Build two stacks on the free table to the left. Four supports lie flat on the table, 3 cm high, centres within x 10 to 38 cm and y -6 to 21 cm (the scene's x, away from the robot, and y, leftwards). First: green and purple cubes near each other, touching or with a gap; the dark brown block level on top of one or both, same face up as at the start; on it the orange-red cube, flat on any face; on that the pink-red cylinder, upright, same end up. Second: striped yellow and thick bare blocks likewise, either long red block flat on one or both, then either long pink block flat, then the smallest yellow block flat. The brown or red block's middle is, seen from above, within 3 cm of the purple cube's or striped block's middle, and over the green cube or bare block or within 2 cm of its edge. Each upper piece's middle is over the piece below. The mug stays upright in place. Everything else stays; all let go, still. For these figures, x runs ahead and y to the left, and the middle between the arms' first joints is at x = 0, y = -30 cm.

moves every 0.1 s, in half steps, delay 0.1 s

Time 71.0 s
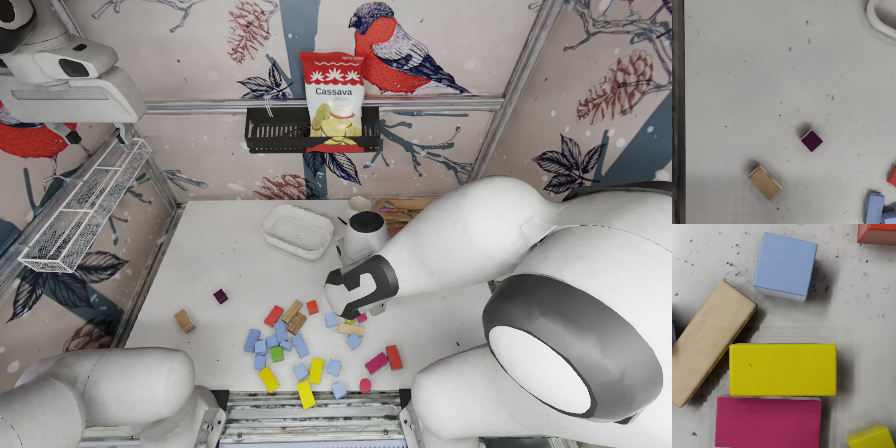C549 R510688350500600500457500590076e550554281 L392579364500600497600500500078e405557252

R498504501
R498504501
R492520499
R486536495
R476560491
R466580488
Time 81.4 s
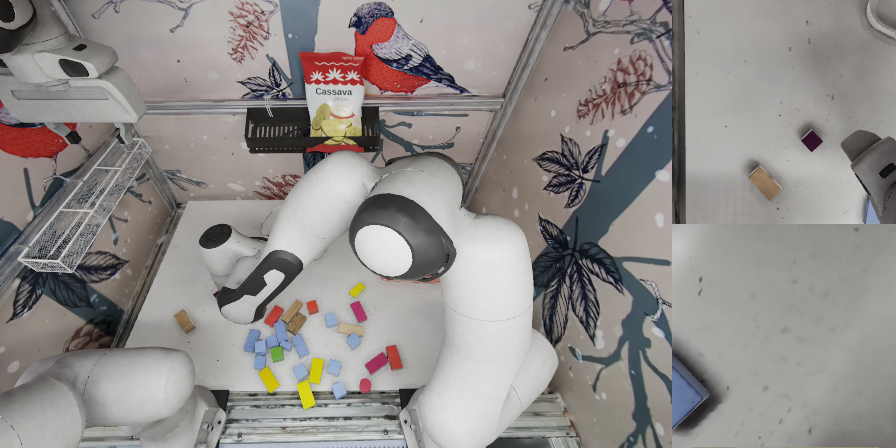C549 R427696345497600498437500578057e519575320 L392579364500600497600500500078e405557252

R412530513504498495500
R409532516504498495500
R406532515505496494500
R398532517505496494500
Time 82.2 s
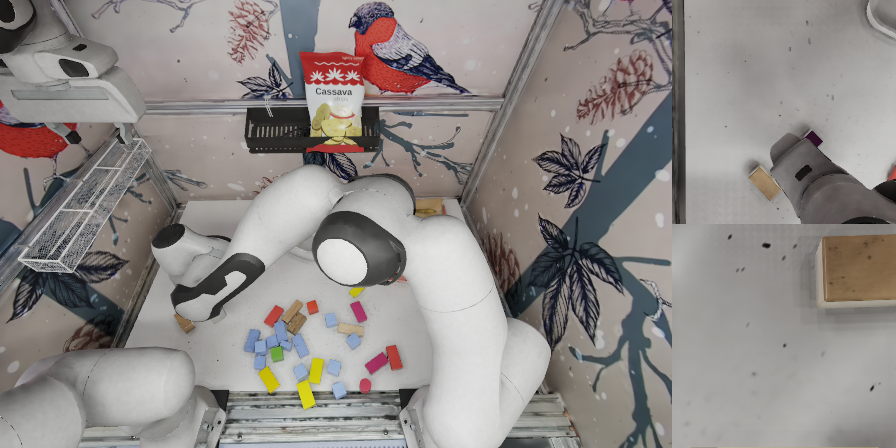C549 R404696344497600497433500574057e506587323 L392579364500600497600500500078e405557252

R419538519506496495500
R434560519506496495500
R451576522508496494500
R462580523508496494500
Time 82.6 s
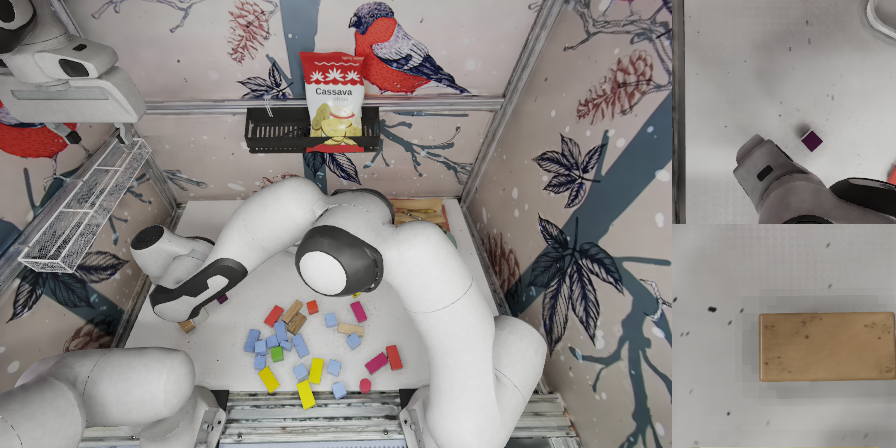C549 R394699344497600497432500573057e500595323 L392579364500600497600500500078e405557252

R473580520508496494500
R482574519508498494500
R488564517508498494500
R492556516508498494500
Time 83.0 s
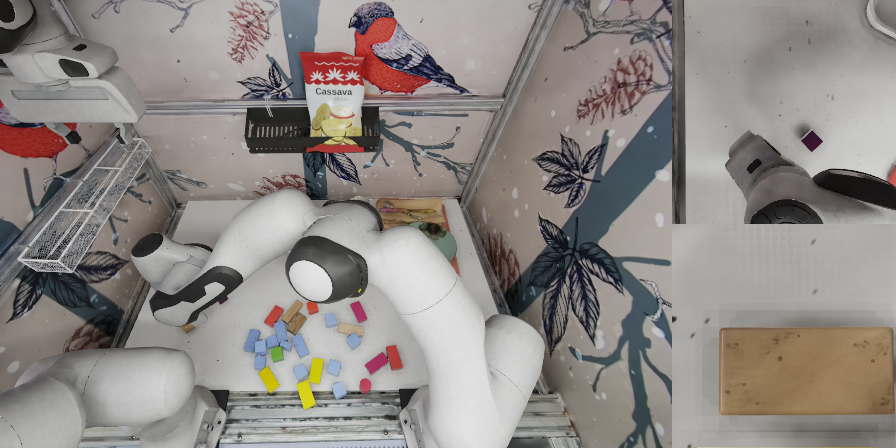C549 R391707345498600496432501573057e497601324 L392579364500600497600500500078e405557252

R492544516508498497500
R494536515508498497500
R494530515508498497500
R494528515509498496500
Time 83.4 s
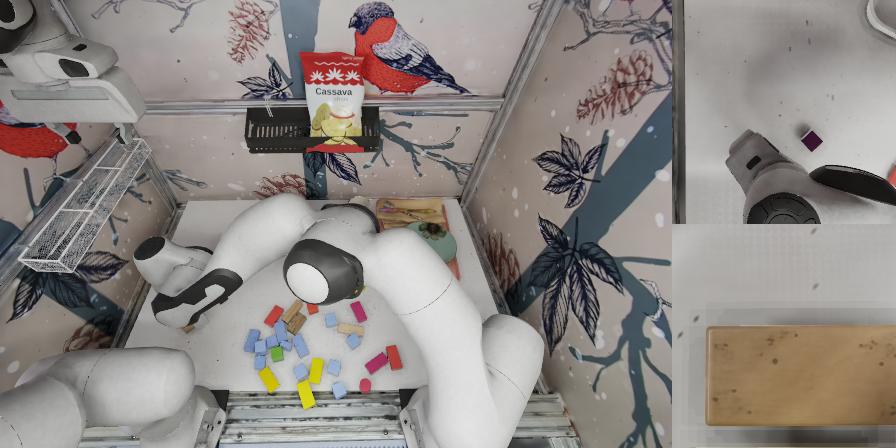C549 R391709345498600496432502573057e496604324 L392579364500600497600500500078e405557252

R494528515509498496500
R495528514509498496500
R496528511508500497500
R498526507
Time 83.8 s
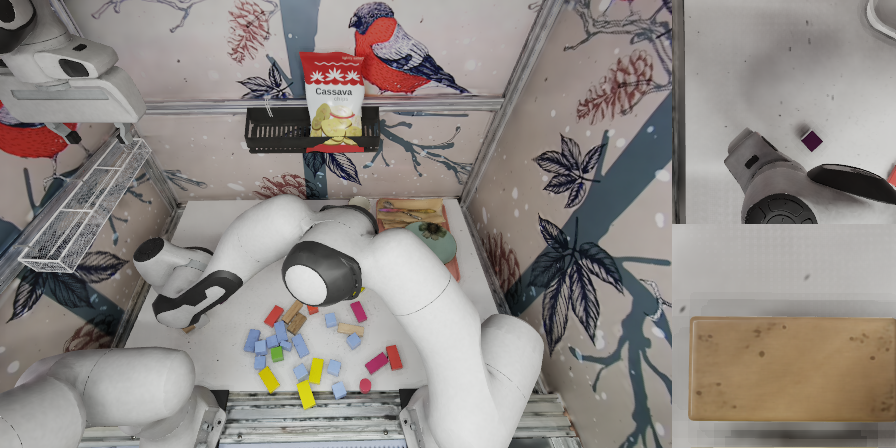C549 R391711346499600499430500572057e495605324 L392579364500600497600500500078e405557252

R498522504
R498514501
R498510501
R498504501
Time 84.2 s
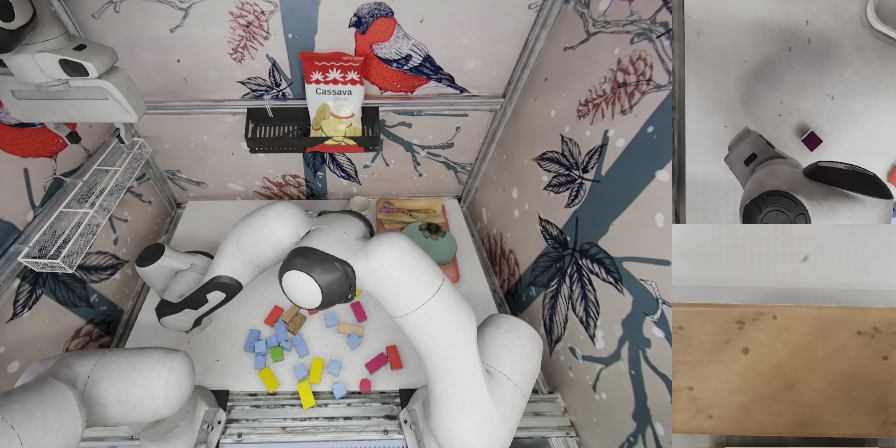C549 R391715347500600500430500571057e494608324 L392579364500600497600500500078e405557252

R500502500
R500500500
R500500500
hold
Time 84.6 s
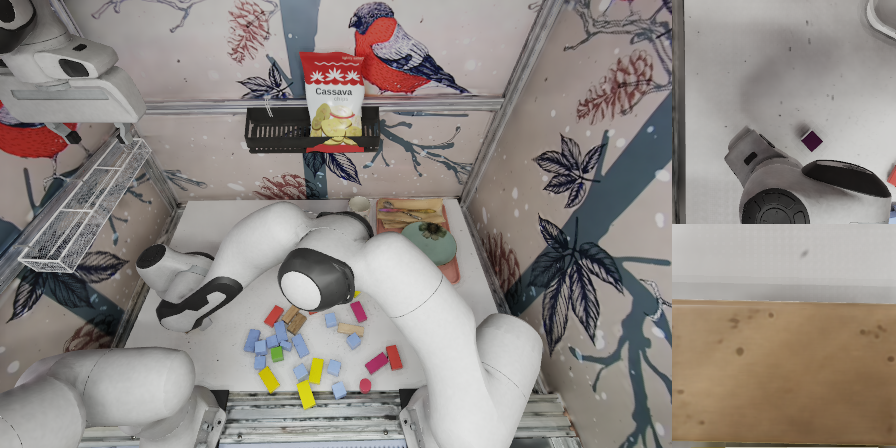C549 R391716347500600500430501571057e493609324 L392579364500600497600500500078e405557252

hold
hold
hold
hold
hold
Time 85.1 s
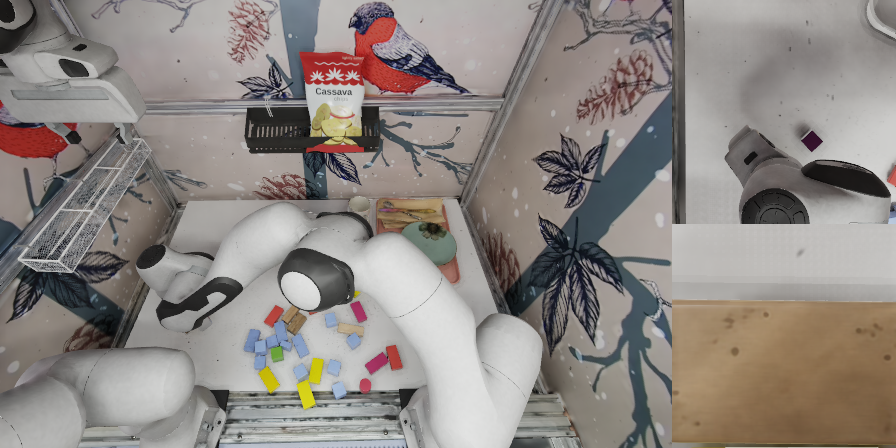C549 R390716347500600500431500572057e493609324 L392579364500600497600500500078e405557252

hold
hold
hold
hold
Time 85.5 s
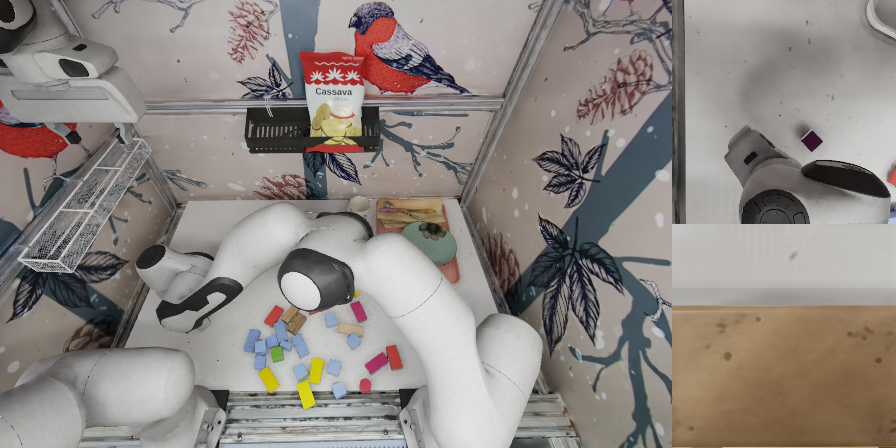C549 R390716347500600500431500573057e493609324 L392579364500600497600500500078e405557252

R503498498
R503498498
R503498498
R504498499500498500521
R504498499500498500521
R504498499500500500516
R504496499
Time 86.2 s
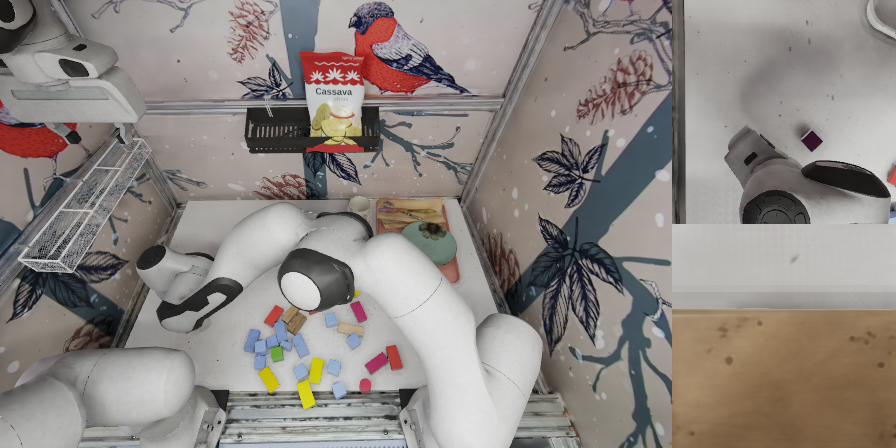C549 R390716347499600500431499572078e493609324 L392579364500600497600500500078e405557252

R503496500
R503496500
R503482500
R503468500
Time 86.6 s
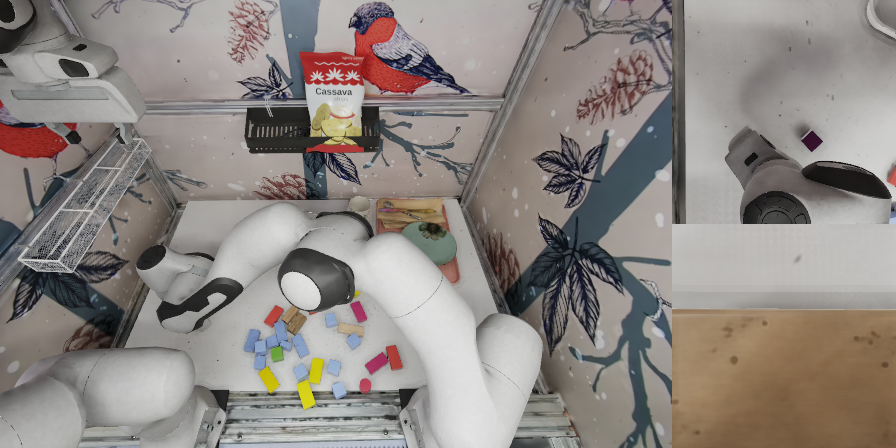C549 R390715347499600501431499572077e494608324 L392579364500600497600500500078e405557252

R503440500
R504418499
R529406496496514498494
R556402491495526496494
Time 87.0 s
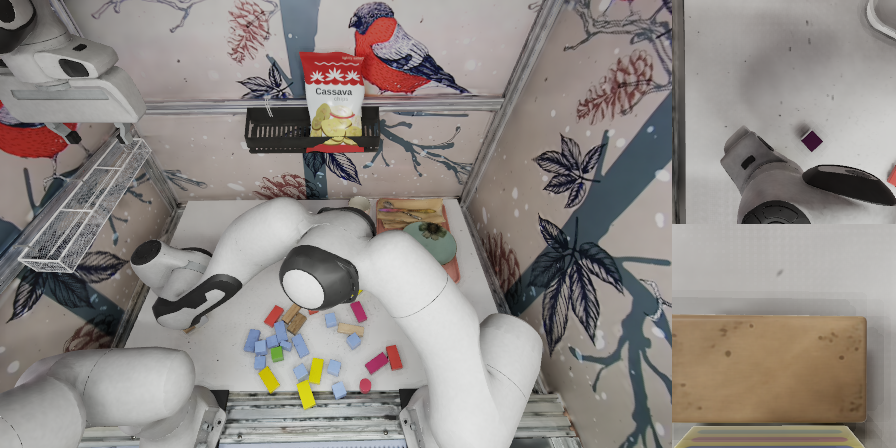C549 R390705348498600504433496574070e497601323 L392579364500600497600500500078e405557252

R581428484492540496500
R600454480489548496500
R608476476489552498500
R606488475490554500500
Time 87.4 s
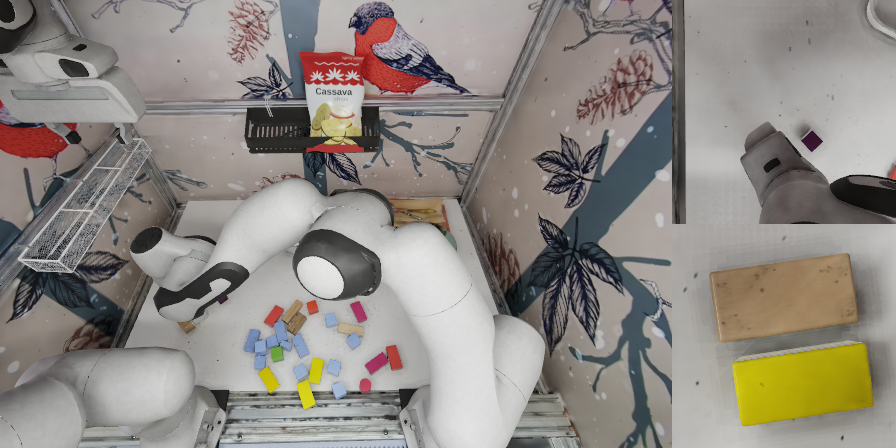C549 R402697347500600504451497587070e504589321 L392579364500600497600500500078e405557252

R605492476491554502500
R602490478491554502500
R600486480492554503500
R597484482494556502500
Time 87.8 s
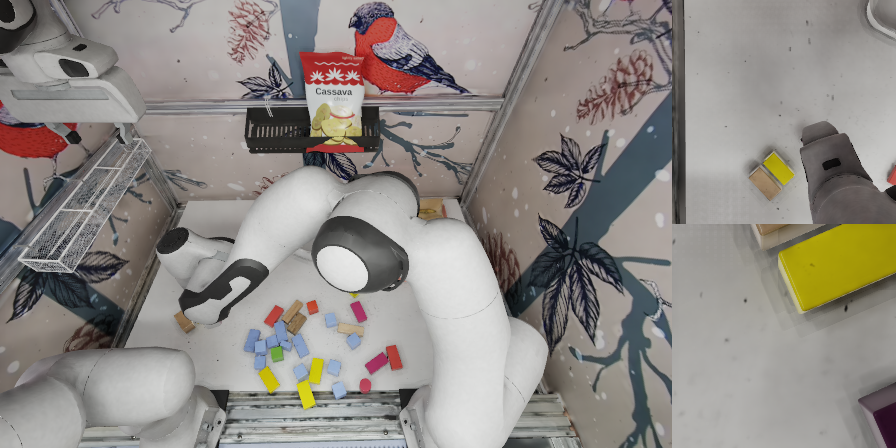C549 R415697346500600502472498596070e510581319 L392579364500600497600500500078e405557252

R596482481494556502500
R594482482494556502500
R593482480495554504500
R591482481495554504500
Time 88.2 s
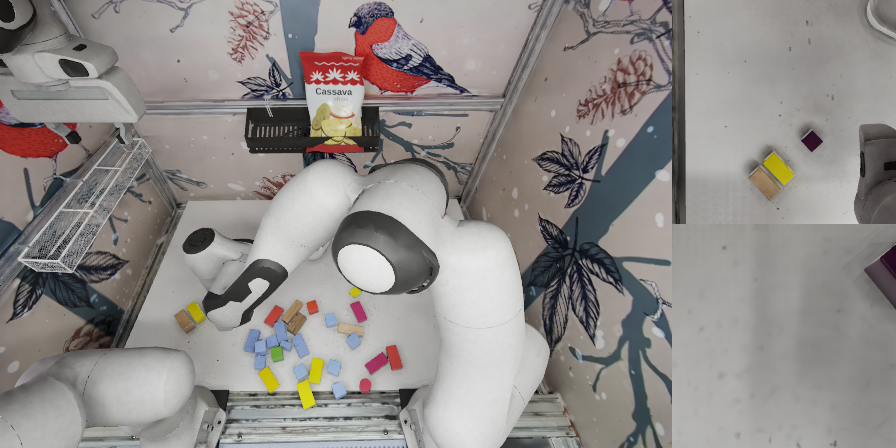C549 R429696345501600502500498600070e517573314 L392579364500600497600500500078e405557252

R591482481495554504500
R584482482495552504500
R562484486495538504500
R549486488495534504500
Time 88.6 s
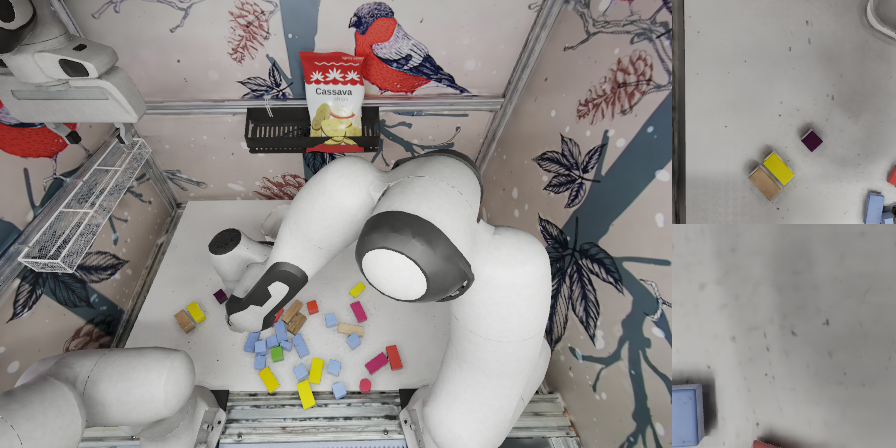C549 R443695343501600502524498597070e523567310 L392579364500600497600500500078e405557252

R537488489495530504500
R531490492495528504500
R526490491495524504500
R520490493495518504500
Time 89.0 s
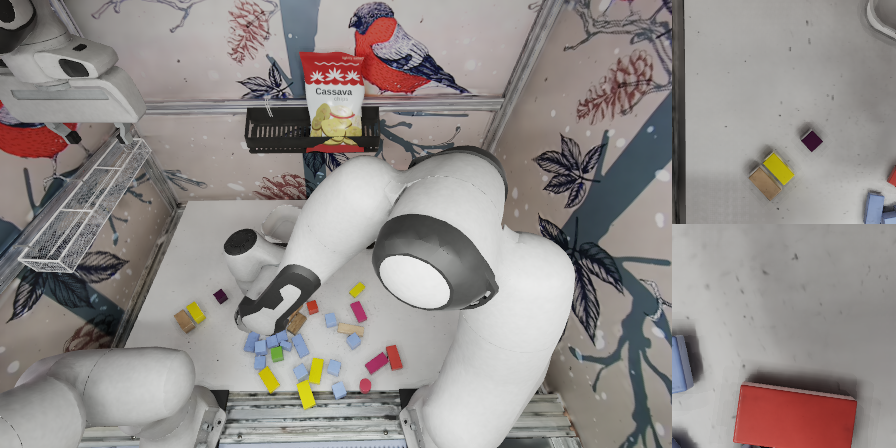C549 R450694342501600502537498593070e527564306 L392579364500600497600500500078e405557252

R514490492496516505500
R511490494496514505500
R509492496495514504500
R509492496495514504500
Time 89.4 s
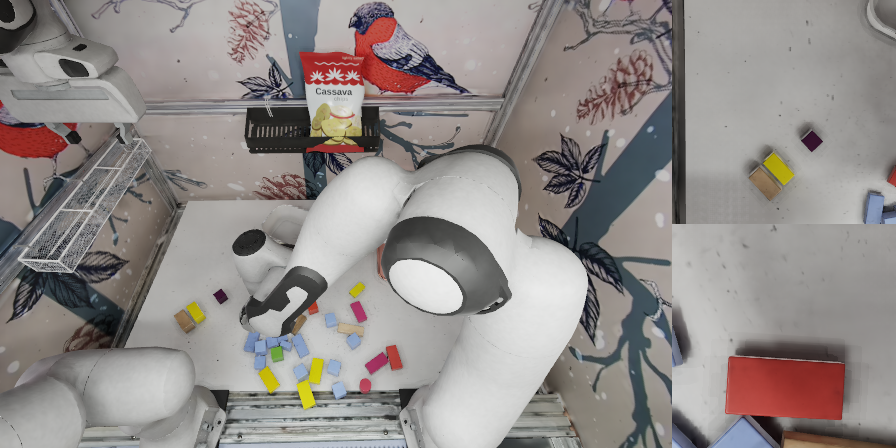C549 R454694342501600502543498590070e529563305 L392579364500600497600500500078e405557252

R506492495495514504500
R499492496495510504500
R495492496497506502500
R490492497497504502500
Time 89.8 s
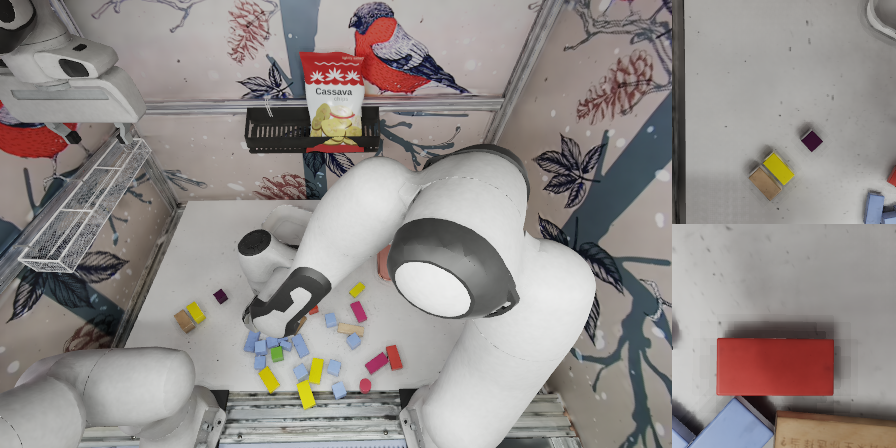C549 R456694342501600502547498588070e530562304 L392579364500600497600500500078e405557252

R489492498497504502500
R488494497495504504500
R488494497
R489494498
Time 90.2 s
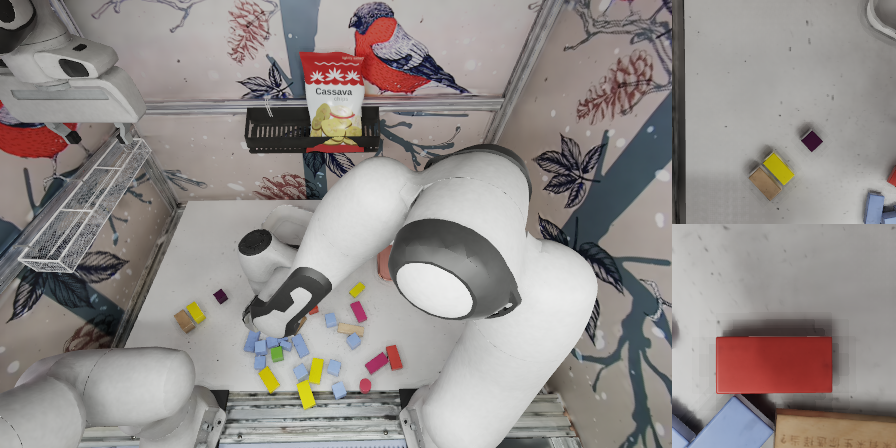C549 R456693341501600501549499587070e530562303 L392579364500600497600500500078e405557252

R489494498
R489496498
R492498499
R494500502
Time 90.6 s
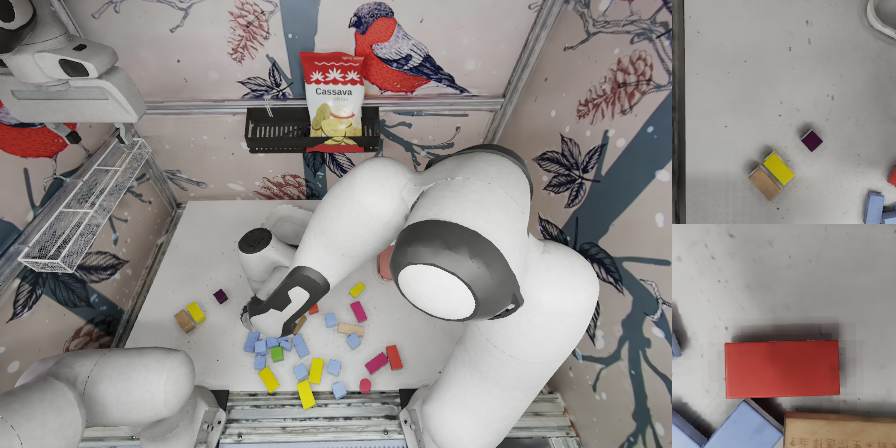C549 R455693341499600500549500587070e530562303 L392579364500600497600500500078e405557252

R498502504
R500502503
R501504502
R500504500
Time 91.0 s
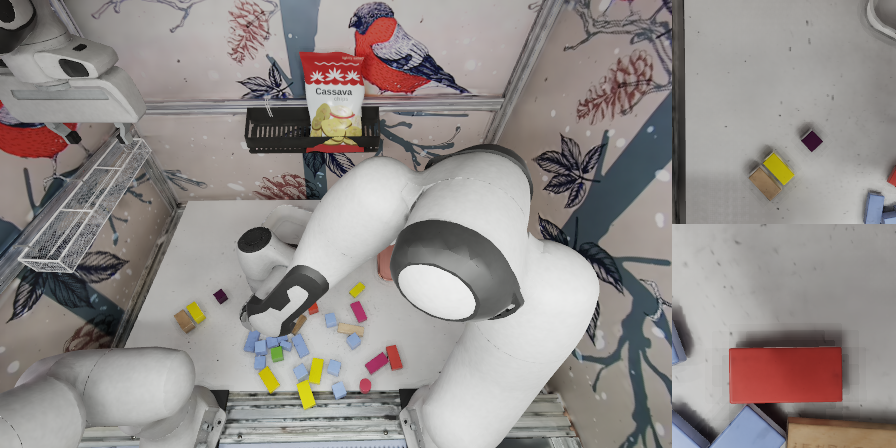C549 R454692341499600500548500588070e530562303 L392579364500600497600500500078e405557252

R500504500
R500504500
R500504500
R500504500
hold
R491520504
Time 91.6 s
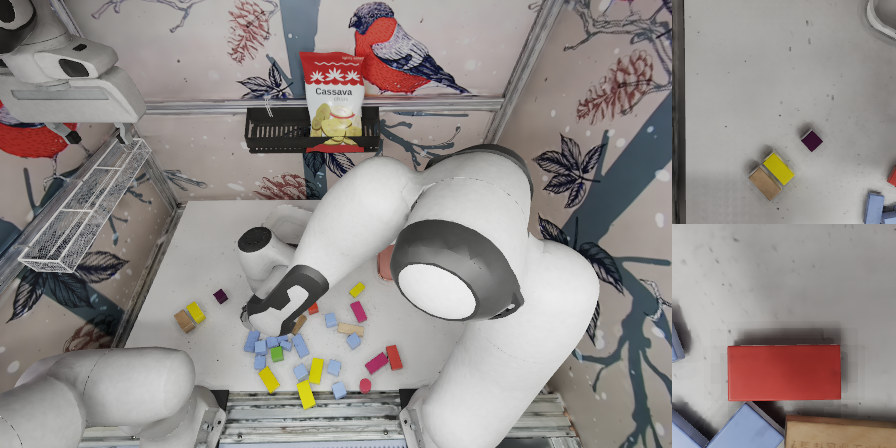C549 R455693341500600500548501587070e529563305 L392579364500600497600500500078e405557252

R483536508500498500500
R474560515
R464582522
R465578524
R468584521
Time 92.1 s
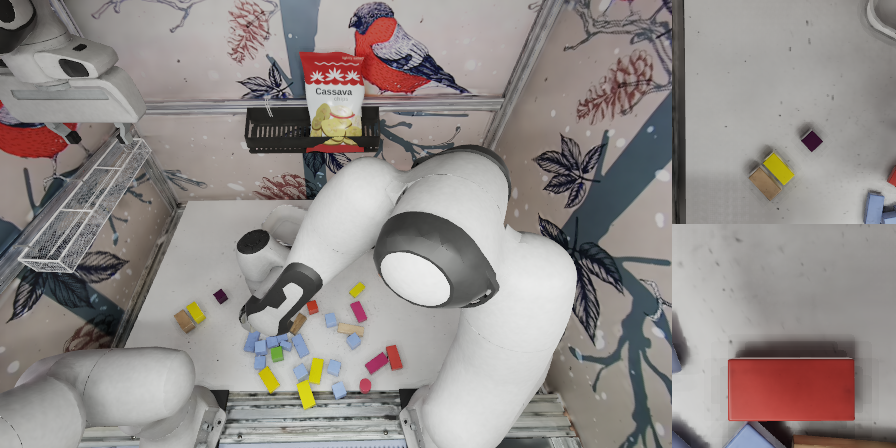C549 R452700343500600497547502588070e525566309 L392579364500600497600500500078e405557252

R472578516507500500500
R476564511508500501500
R480556507508500501500
R485546506508500501500
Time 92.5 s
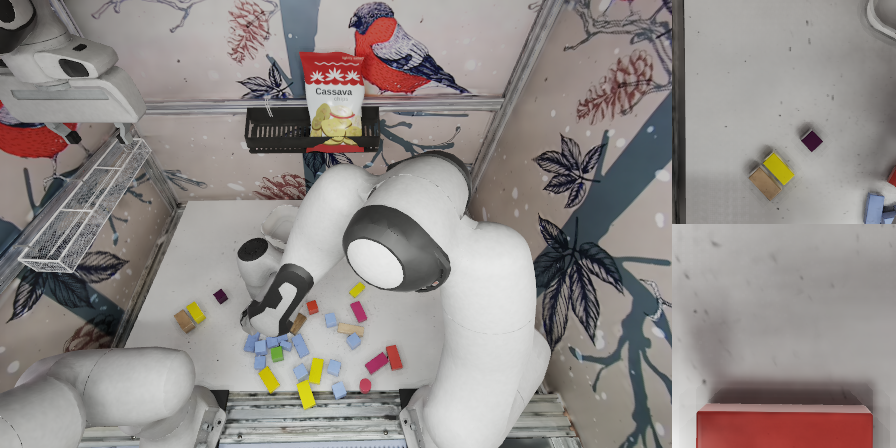C549 R449710344500600496547503588070e519572316 L392579364500600497600500500078e405557252

R489536506508500501500
R491524504508502501500
R491514504508502501500
R492506503510502503500
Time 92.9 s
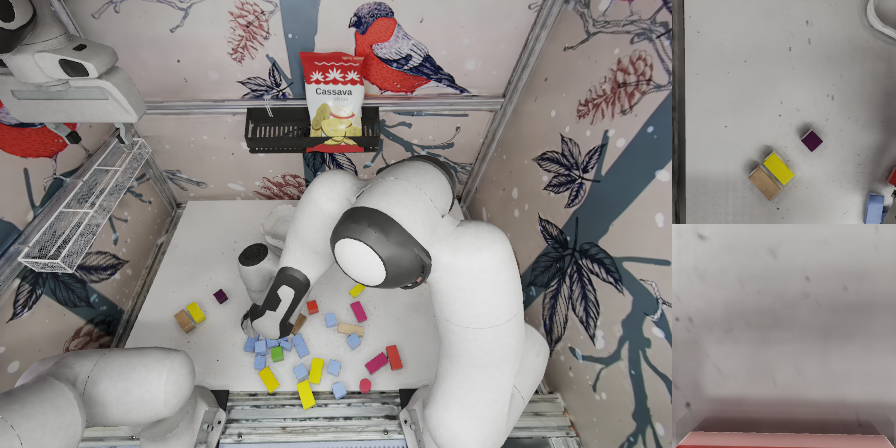C549 R449715344501600496547503588070e516575318 L392579364500600497600500500078e405557252

R492502503510500503500
R495502504510500503500
R495502504508500501500
R496502501508502501500
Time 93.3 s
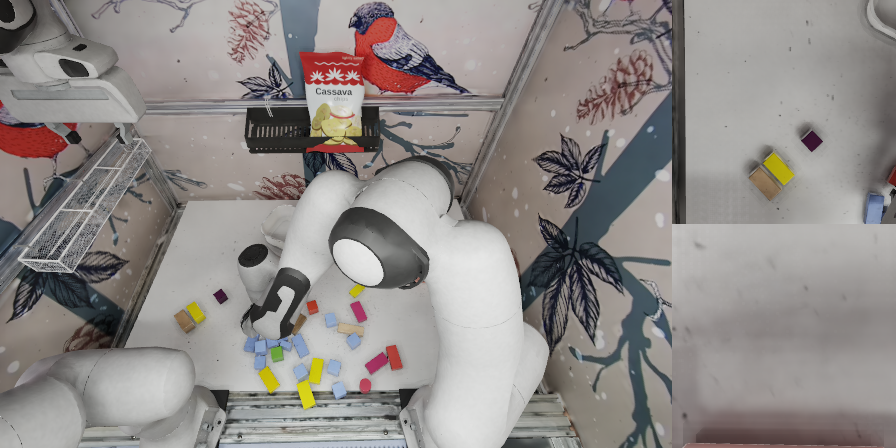C549 R448715345500600498546502589070e516576318 L392579364500600497600500500078e405557252

hold
R499508498
R502514499
R504516499
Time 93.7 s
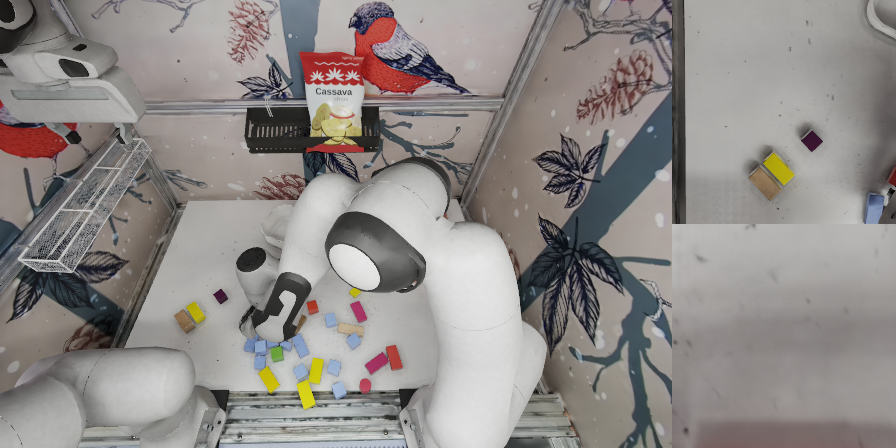C549 R447715345499600501547499588070e514576317 L392579364500600497600500500078e405557252

R504518502
R504518502
R501516502
R500512503
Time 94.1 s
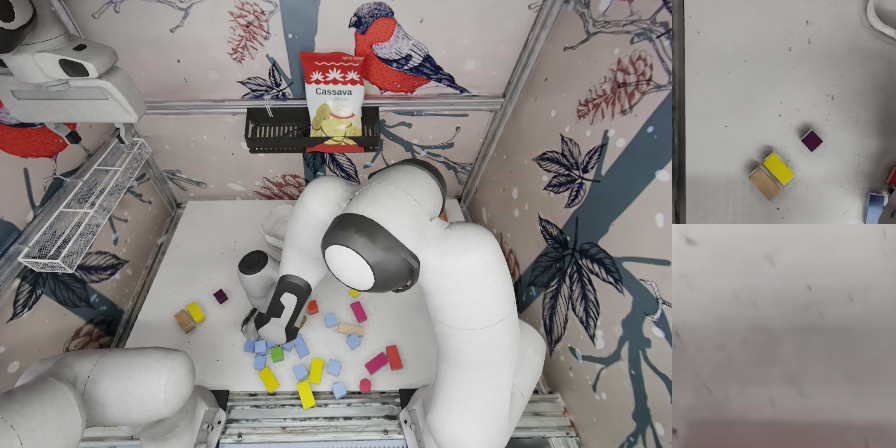C549 R448718345499600501547500588070e513577318 L392579364500600497600500500078e405557252

R497508502
R497506502
R495502504
R496502505
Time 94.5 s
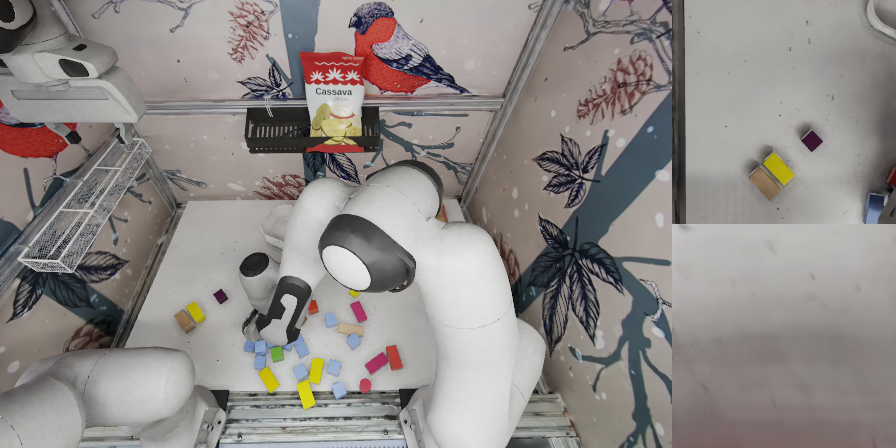C549 R448719344499600501547500588070e513578318 L392579364500600497600500500078e405557252

R496500505
R496500505
R498500504
hold
hold
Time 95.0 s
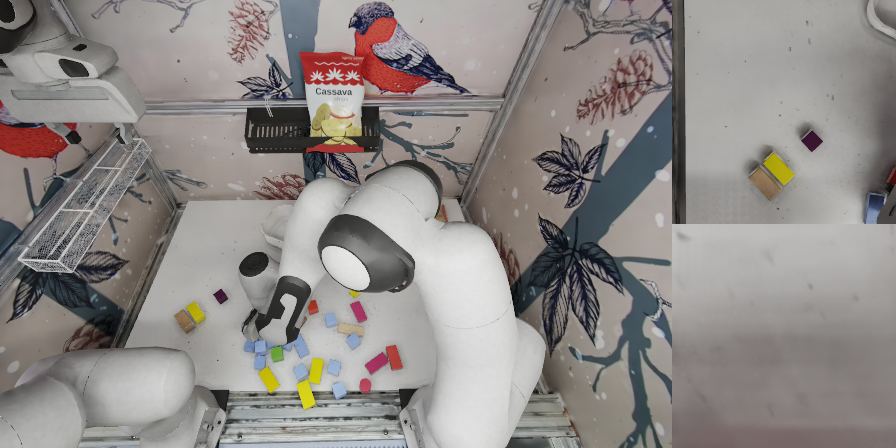C549 R448719345499600501547500588070e512578318 L392579364500600497600500500078e405557252

hold
R501500502499500498494
R501500502499500498494
R501500502499500498487
R503500500499500498487
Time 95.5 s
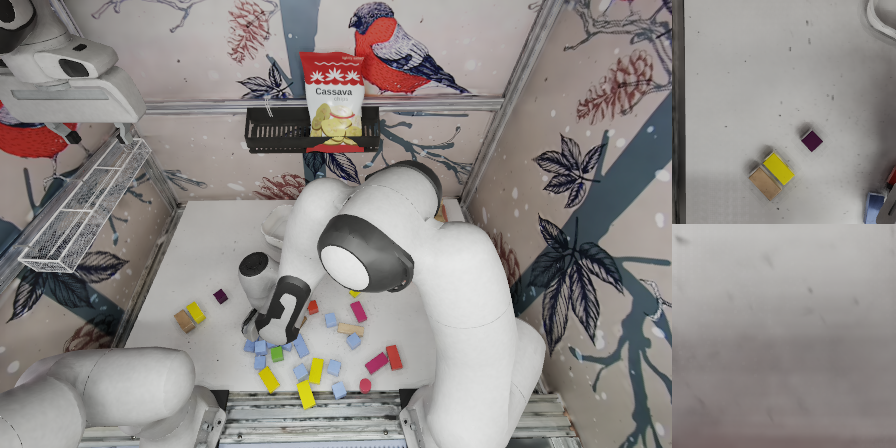C549 R448720345499600501547500588060e512579318 L392579364500600497600500500078e405557252

R503500500499500498494
R503500500499500498487
R502500499499500498494
R502500499499500498494
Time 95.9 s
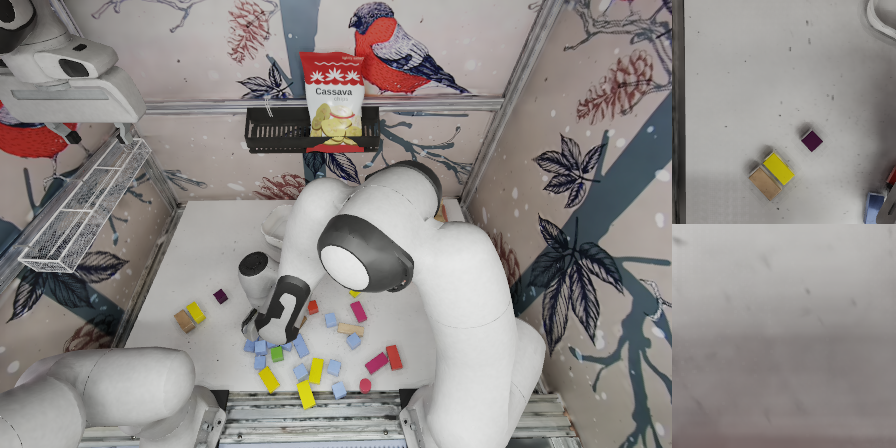C549 R448719345500600501547499588060e512579319 L392579364500600497600500500078e405557252

R502488499498500501494
R500474497498500501504
R500454497
R500434497
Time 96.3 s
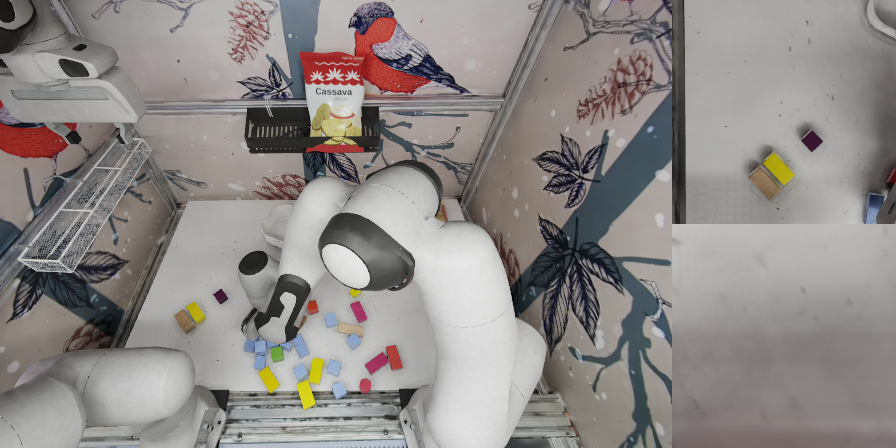C549 R448718345500600500548500588060e514577318 L392579364500600497600500500078e405557252

R490410497
R481392494
R478408491
R480432490
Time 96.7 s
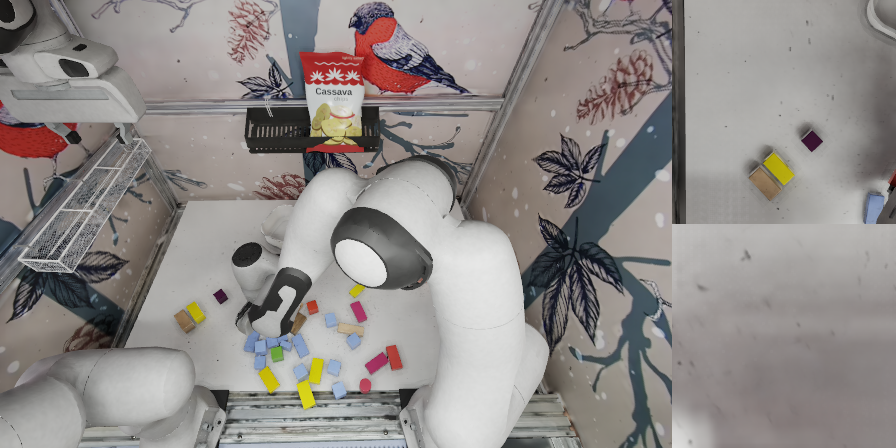C549 R445708346500600501548499588060e517574317 L392579364500600497600500500078e405557252

R484458489
R487476490
R484484489
R484484489
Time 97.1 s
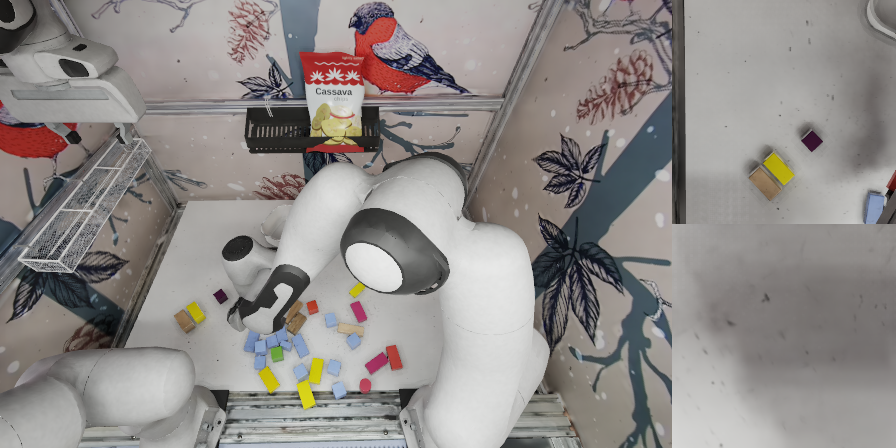C549 R443704346500600502548498588060e519572314 L392579364500600497600500500078e405557252

R486486488
R489488488
R493492488
R495492486
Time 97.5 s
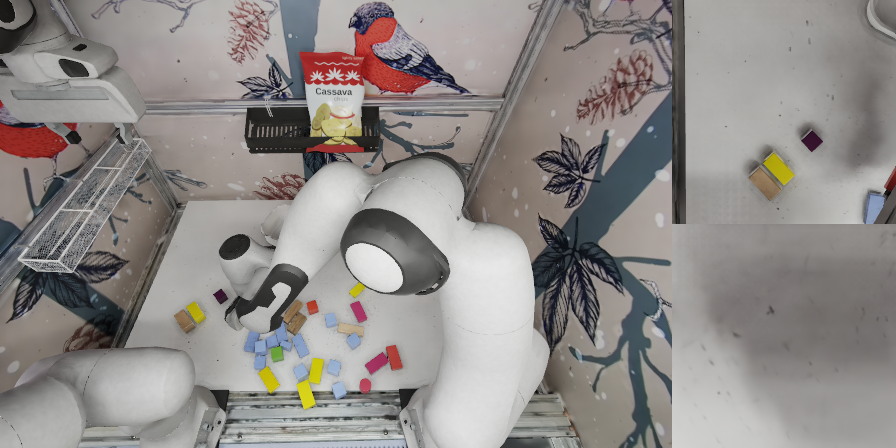C549 R442703346500600502548498588060e519572314 L392579364500600497600500500078e405557252

R495492486
R495492486
R496492488
R497494492
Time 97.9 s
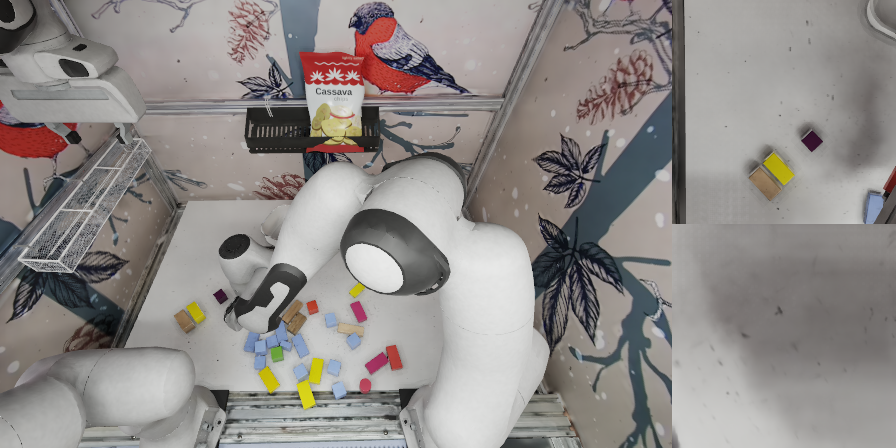C549 R441703345500600500548500588060e519572314 L392579364500600497600500500078e405557252

R500494497
R503494500
R504494502
R505494504
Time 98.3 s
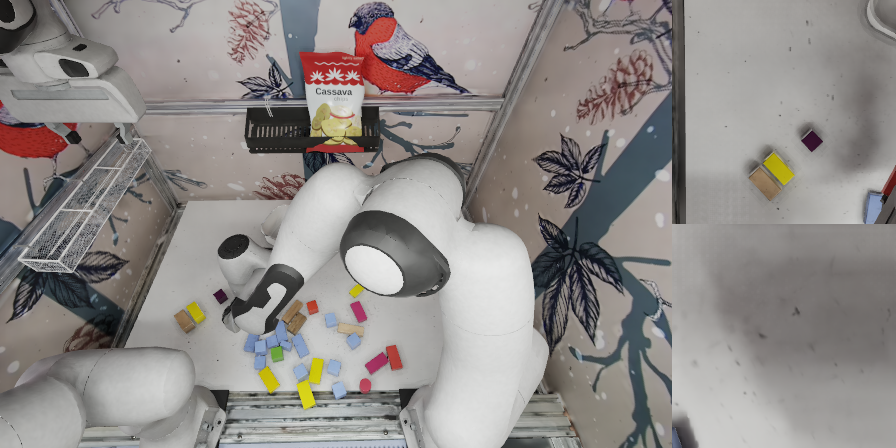C549 R440703344499600500547501588060e519571314 L392579364500600497600500500078e405557252

R505496504
R504498502
R504502499
R503502498
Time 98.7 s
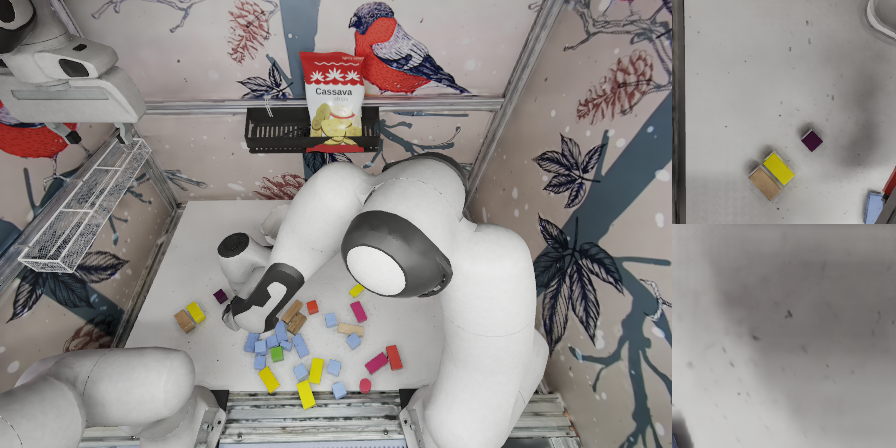C549 R441702345499600500547500588060e519571313 L392579364500600497600500500078e405557252

R503502498
R503502498
hold
hold
hold
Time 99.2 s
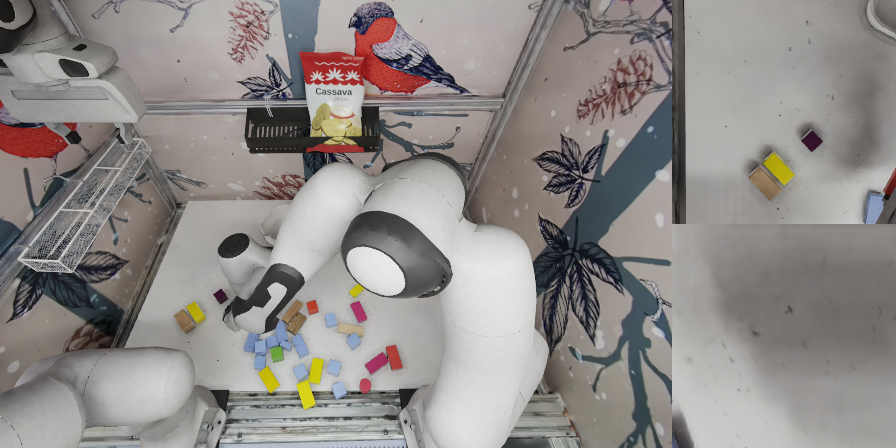C549 R441702345500600500547500588060e519571313 L392579364500600497600500500078e405557252

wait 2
R472498499500504500500
R443496498500508500500
R413496498500514500500
R394500500500518500500
R383508501499522498500
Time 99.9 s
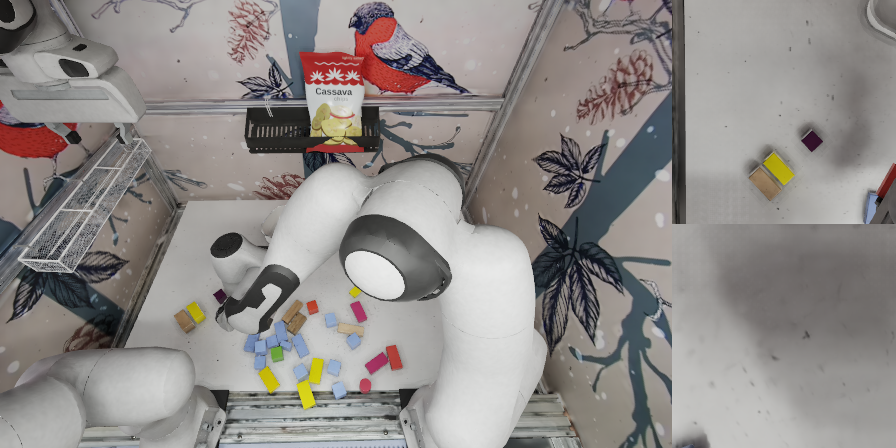C549 R434699344499600501550500587060e517572312 L392579364500600497600500500078e405557252

R402520504499518498500
R402526506498520497500
R400526510498520497500
R390522510498522497500
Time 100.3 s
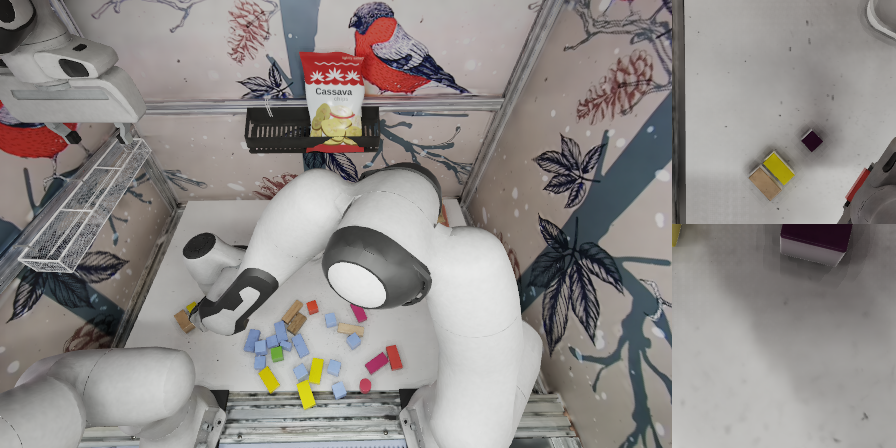C549 R420698343499600501556500583060e510577312 L392579364500600497600500500078e405557252

R404522509499520498500
R402522509499520498500
R399522509499522498500
R392520509499524498500
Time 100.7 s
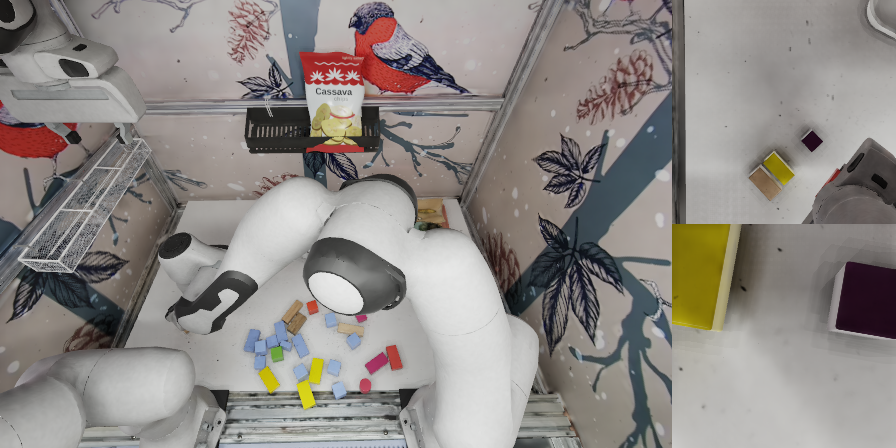C549 R409698342499600501561500579060e504582313 L392579364500600497600500500078e405557252

R406520508499520498500
R404530509499520498500
R407540510499520498500
R410544513499520498500
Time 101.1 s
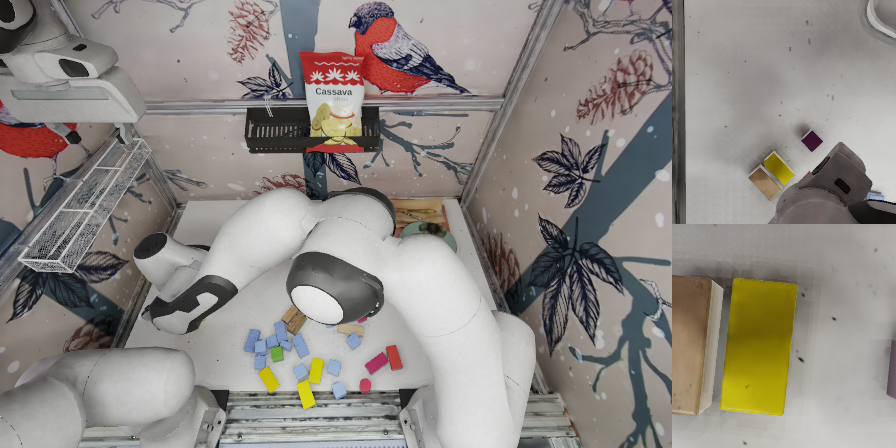C549 R396698341499600501567500575060e497590313 L392579364500600497600500500078e405557252

R424542515499518498500
R444550515500516497500
R462554516500514497500
R474556515500512497500
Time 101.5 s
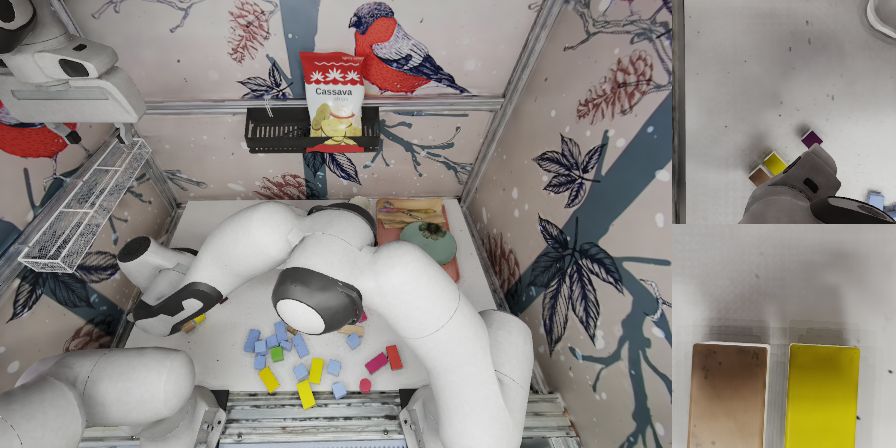C549 R389702341499600500569501572060e493597313 L392579364500600497600500500078e405557252

R481552514500510497500
R484544515500510497500
R485534514502510499500
R487526512502510499500
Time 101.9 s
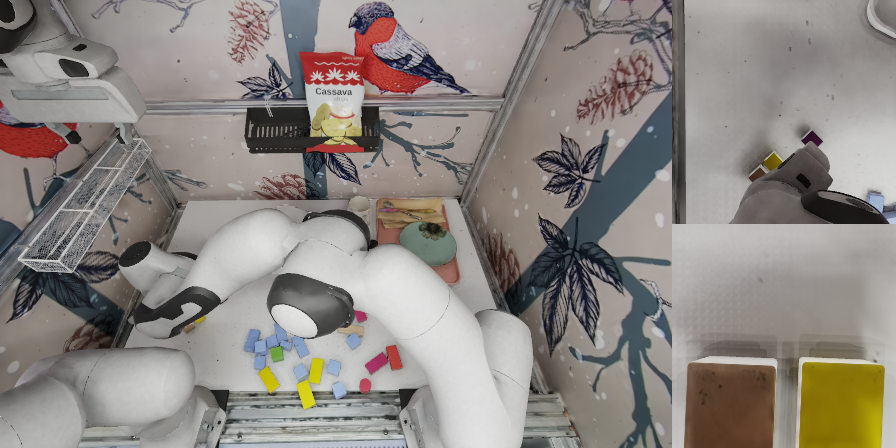C549 R388706341499600500570501572060e491600313 L392579364500600497600500500078e405557252

R490520513502508499500
R490518513502508499500
R490520513502508499500
R491520512502508499500
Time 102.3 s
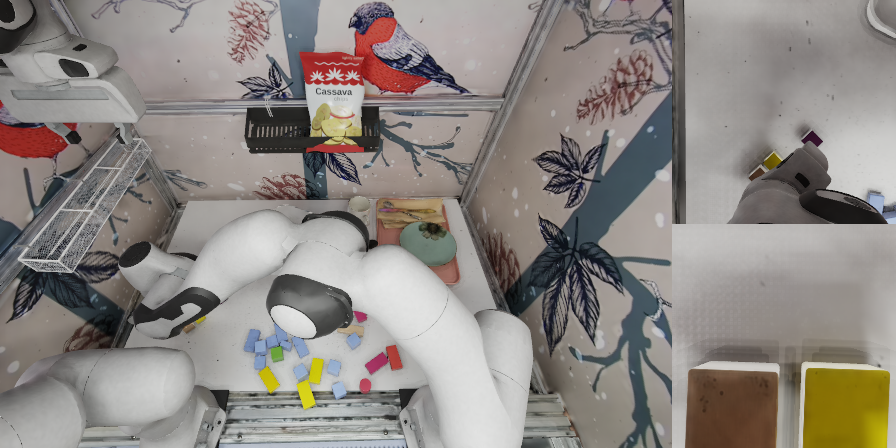C549 R388706342499600500570501571060e491601313 L392579364500600497600500500078e405557252

R493526510502506499500
R494528509
R495524506
R496518505
